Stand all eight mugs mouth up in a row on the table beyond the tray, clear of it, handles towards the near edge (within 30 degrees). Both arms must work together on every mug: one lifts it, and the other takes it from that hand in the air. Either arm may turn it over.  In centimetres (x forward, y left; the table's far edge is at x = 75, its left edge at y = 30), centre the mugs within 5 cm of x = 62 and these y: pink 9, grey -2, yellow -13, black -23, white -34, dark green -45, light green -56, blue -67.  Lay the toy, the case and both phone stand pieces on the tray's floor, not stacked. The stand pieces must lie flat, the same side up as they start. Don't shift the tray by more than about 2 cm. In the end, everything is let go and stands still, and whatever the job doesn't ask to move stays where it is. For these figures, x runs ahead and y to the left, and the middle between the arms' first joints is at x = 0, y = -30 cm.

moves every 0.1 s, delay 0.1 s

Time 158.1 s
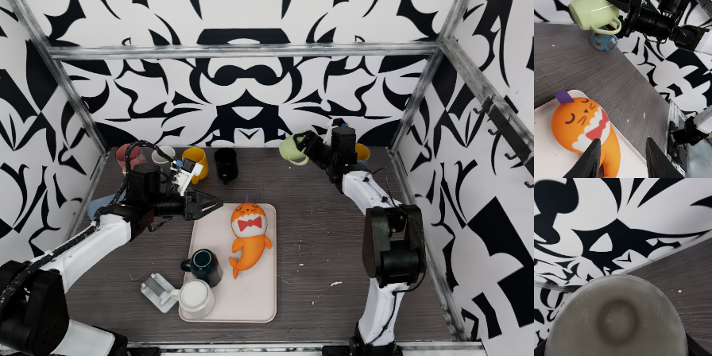C551 R531669427454541579571570505083 L469667367590536526543444429044

R523515518496500473490 L474528465506519518500
R523514517496500473490 L474529464505520517500
R524515516496500474490 L473530463504520517500
R524515516496500474490 L473530463503520516500
R525516515495500474490 L474532463501520516500
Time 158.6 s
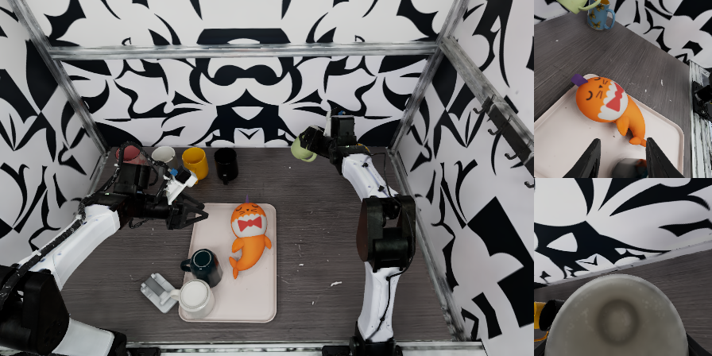C551 R539675436469557577590544504083 L459671362585550518536471411044

R525516515495500473490 L474534464500520517500
R525517514495500473490 L474535464499520518500
R526518513495500473490 L474534463498521517500
R524523508496500476490 L474533462497521517500
R521527505496500479490 L475533462497521516500
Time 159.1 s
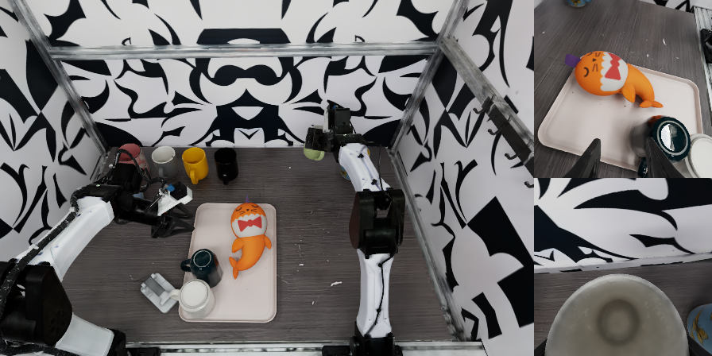C551 R547682443488567573599513504083 L450678357576564510518493402044

R515531498497500485490 L477532461496521516500
R510532495498501491490 L479531461495521515500
R506524494500501495490 L484526465492516511500
R504518495502501498490 L486525466491515511500
R502507499505501499490 L487524466490514510500
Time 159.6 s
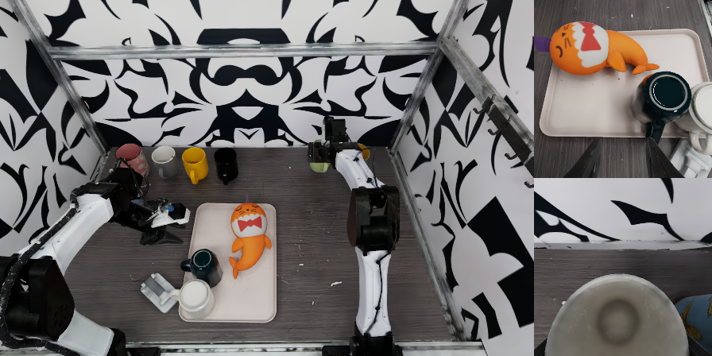C551 R550697439496574567600501505083 L444684353566575503496507400044

R502500502507502500490 L488524466490513510500
R502496501507502500490 L490522466488510508500
R502493501507502500490 L492520466486507506500
R502496498504502500490 L494519466484505505500
R502498494 L495519465483504504500
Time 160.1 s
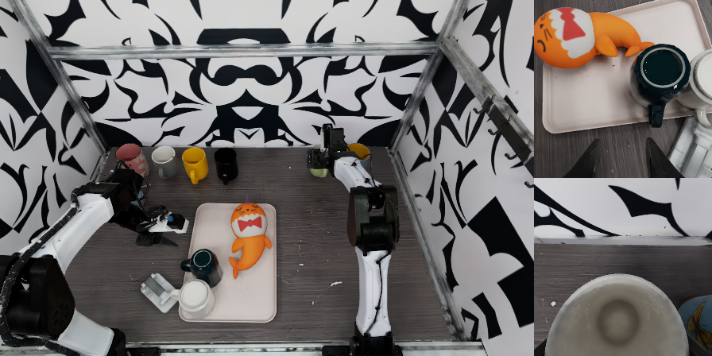C551 R551701440496570571600500505083 L441687352559581502483515403044

R501501492 L495519465482503504500
R502504491 L496519464482503504500
R502506490 L497518464481503504500
R502506490 L498517464481502503500
R501506489 L498516465481501502500
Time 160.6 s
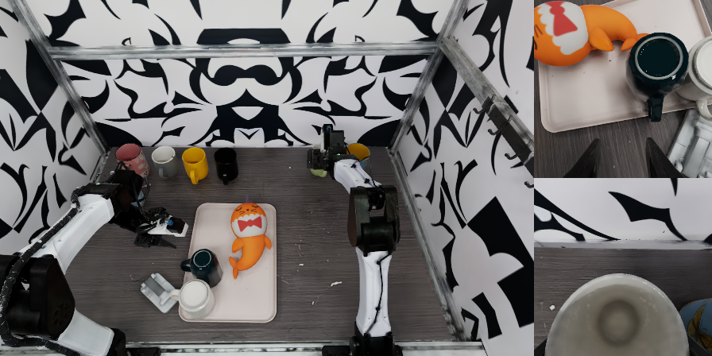C551 R551701441496568573600500505082 L440688352557582501479516404044

R501506489497502501490 L499515465480500502500
R501506489497502501490 L499515466480500502500
R501506489497502501490 L499514466480500502500
R501506489496502501490 L499512469482500501500
R501506489496501500490 L499507474486499501500
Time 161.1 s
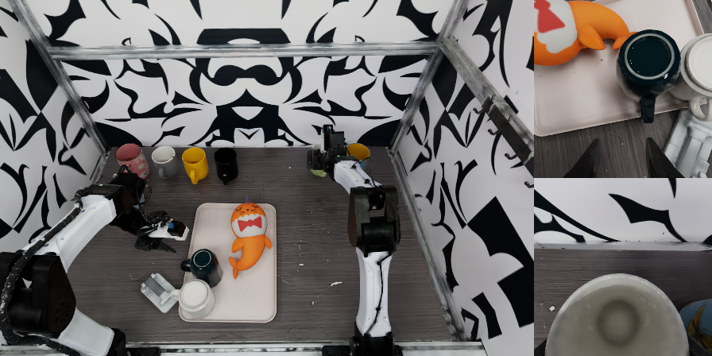C551 R551701441496567574600500505082 L440692348556583495478509403044

R501506490496501500490 L499502481490499501500
R501506491496501500490 L499499487493499500500
R500505494496501501490 L499498492495499500500
R500505496497501501490 L500498495
R500505496497501500490 L500499499
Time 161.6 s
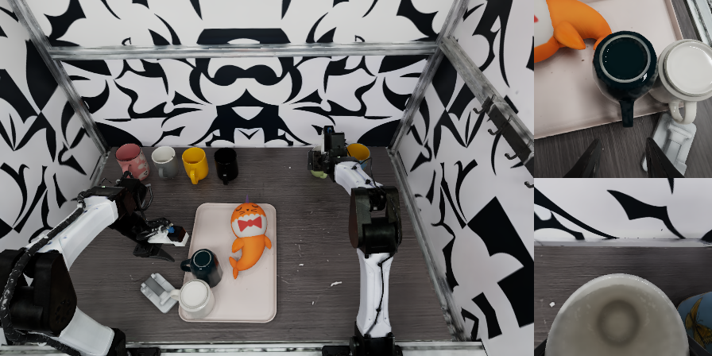C551 R551701439497568573600500504082 L440693343555582487478500402044

R500505497
R500505497 L500499502
R501505498 L500499502
R500505498 L500499502
R500505498 L500499502
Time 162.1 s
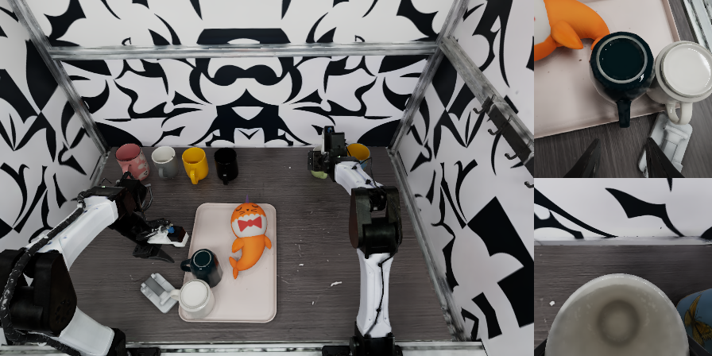C551 R551701439497568573600500504082 L440693343555582487478499402044

R500505498 L500499502
R501505499 L501499502
R501505499 L501499502
R501504499 L501499502
R500504499 L500499502
R500504499
R500504500
R501504500
R500504499
R500504500
R500504500
R500504500
R500504499
R500504500499499500514 L502506500
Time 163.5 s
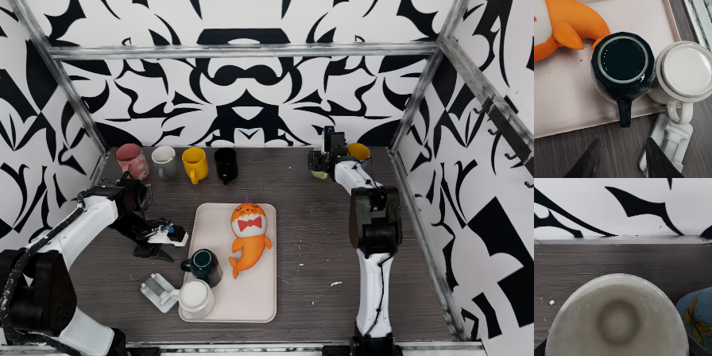C551 R551701439497569573600500503082 L440692343555582487478499402044

R501504500499500500512 L503512499
R500491495500500500510 L505523497500498500500
R498471497504499501500 L507533494498497500500
R499452496507499501500 L508534493498497500500
R499439495509499501500 L507528497
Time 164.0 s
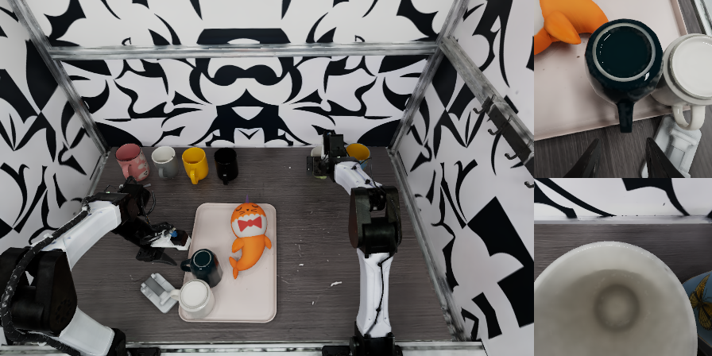C551 R552707433498576564600499503093 L441700342555583488480499402044

R498428497511499502500 L506522500
R498428499513499502500 L505518499
R498438502512499502500 L505515498500498499500
R498446503511499501500 L504513496
R498451504510499501500 L504512495
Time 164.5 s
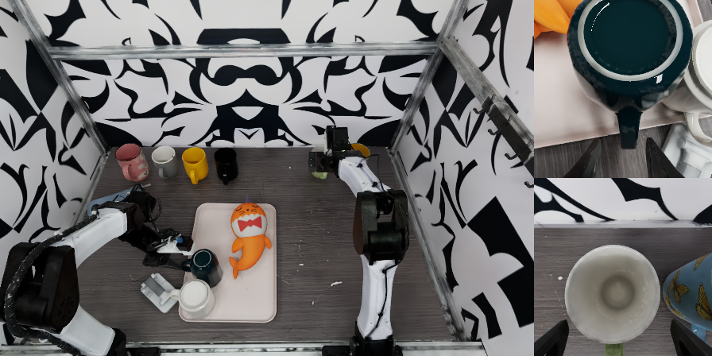C551 R552695429498576564600499503093 L442705343555583490482501402044

R498450506511499502500 L503510495
R498445508513499502500 L503510494
R497440510515499502500 L503510493
R497438511516499502500 L503510493
R497438511516499502500 L503510493
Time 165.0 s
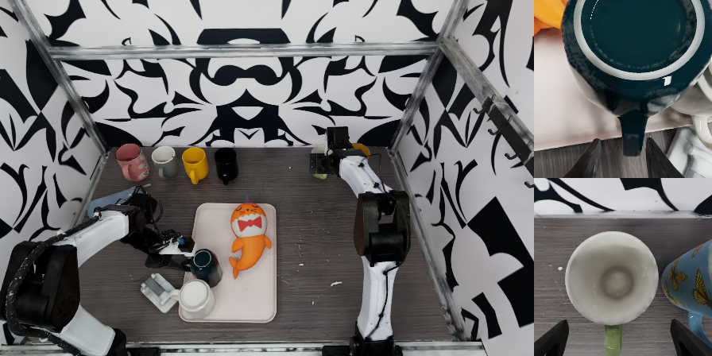C551 R552694426499579562600499503093 L443707343556583491483501402044

R497442512516499502500 L502509493
R497446512515499502500 L502507492
R497449513515499502500 L502506492
R497451514515499502500 L502505492
R497450514515499502500 L502505492
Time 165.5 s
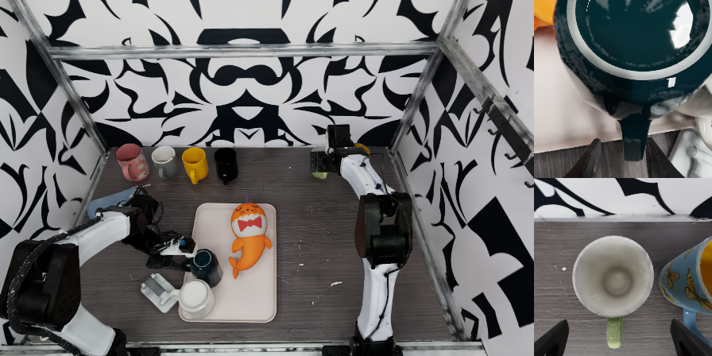C551 R552692426499578562600499503093 L443708343556583492483502402044

R497450514515499502500 L502505492
R497454513514499502500 L501504494
R497465512512499501500 L501502497
R498482509507499501500
R499499505
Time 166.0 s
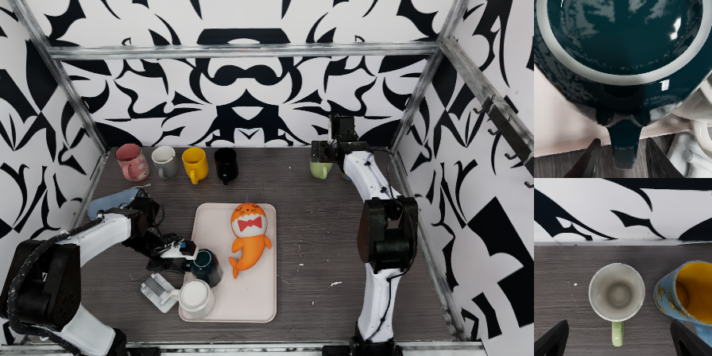C551 R552678429498569572600500503093 L444710342556582490483500402044

R499508502
R499509501
R499509501
R499509500
R499509500
R500509500
R500509500
R500509500
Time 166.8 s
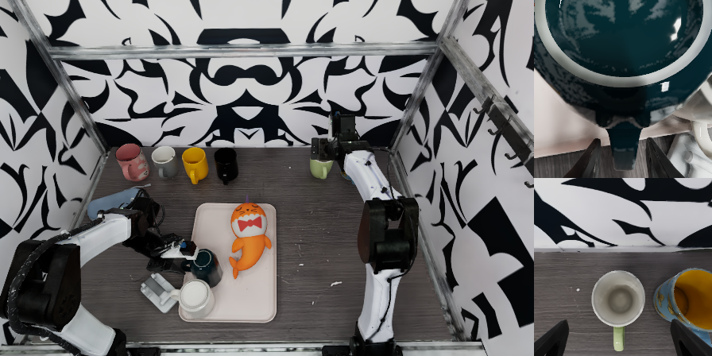C551 R552678430497569573600500504093 L444710341556582490483500402044

R500507500
R500504500
hold
hold
hold
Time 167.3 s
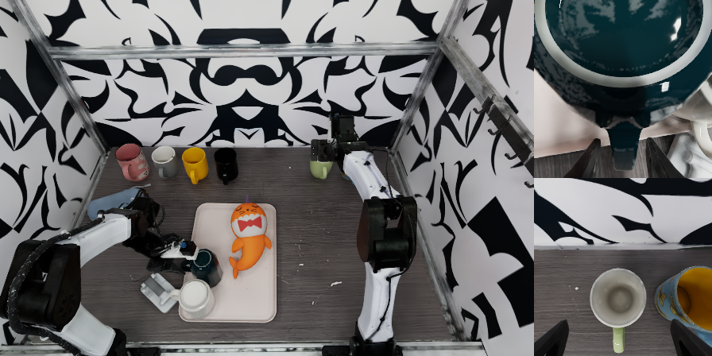C551 R552680430497570572600500504093 L444710341556582490483500402044

R498499497501500502500 L500500500500499500460
R496498494501501505500 L499500500500499500460
R493497490502501509500 L500500500500499500477
R490493485503501513500 L500500500500500500486
R488484483505501516500 L500490504500500500486
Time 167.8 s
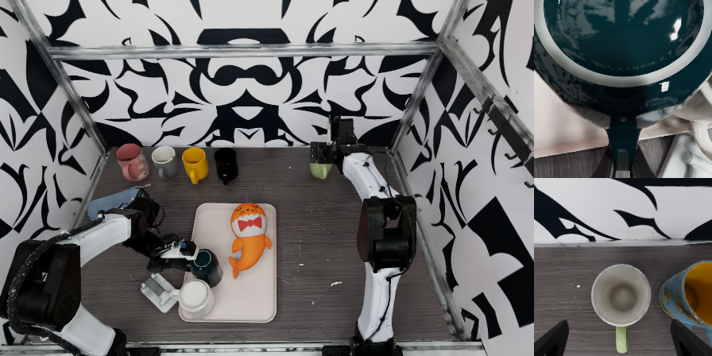C551 R550685428494571570600505504093 L444710341556582490483499401015

R486471484508501518500 L501480507500500500485
R486464486510502518500 L501468512
R486466486510502518500 L503458516
R487471486509502518500 L504451517
R487475485508501519500 L504448514
